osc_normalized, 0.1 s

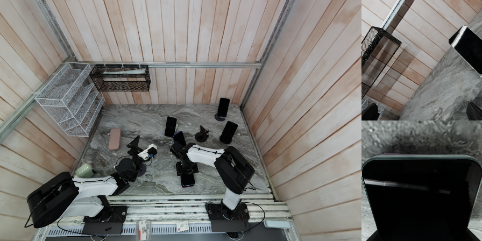R 198 -105 21, -2 -1 -100, 15 -99 1, 71. L 300 121 196, 98 -22 1, -13 -60 -79, 93. Camera -128 -63 888, 64 -1 -77, -2 -100 0

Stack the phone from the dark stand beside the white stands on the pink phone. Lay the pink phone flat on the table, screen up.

[0.003, -0.001, -0.003, 0.000, 0.000, 0.000, 0.36, 0.000, 0.000, 0.000, 0.000, 0.000, 0.000, -1.00]
